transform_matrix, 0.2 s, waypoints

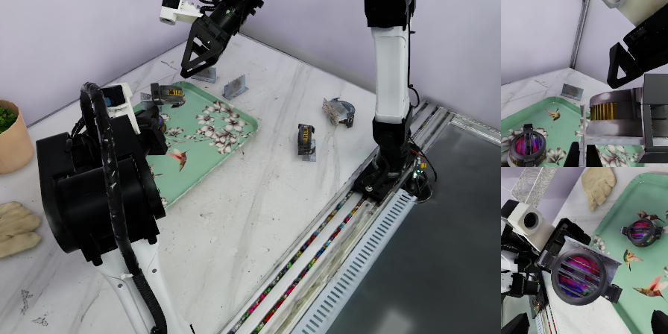R 377 -77 224, 5 88 -47, 59 -41 -70, 92. L 387 18 166, 50 -87 2, -85 -48 23, 2. Camera -127 331 648, 43 -51 -75, -76 -65 1
right matrix: 0.808 0.587 0.053 0.377 0.238 -0.408 0.881 -0.077 0.539 -0.699 -0.470 0.224; gripper: 0.092
left matrix: 0.192 -0.847 0.496 0.387 0.134 -0.478 -0.868 0.018 0.972 0.234 0.022 0.166; gripper: 0.002

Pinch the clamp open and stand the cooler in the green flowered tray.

right matrix: 0.810 0.584 0.053 0.377 0.239 -0.411 0.880 -0.075 0.536 -0.700 -0.473 0.222
left matrix: 0.192 -0.847 0.496 0.387 0.135 -0.478 -0.868 0.018 0.972 0.233 0.023 0.166; gripper: 0.000
